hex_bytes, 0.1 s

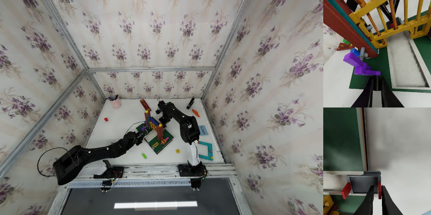R 29 803 492, -6 100 3, 74 2 67, 12. L -159 797 389, 45 51 74, 60 44 -67, 13. Camera 883, 0 76 65, 100 0 0

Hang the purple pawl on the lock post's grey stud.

8057D37FD800800800DCF8067FE806800800800FFF
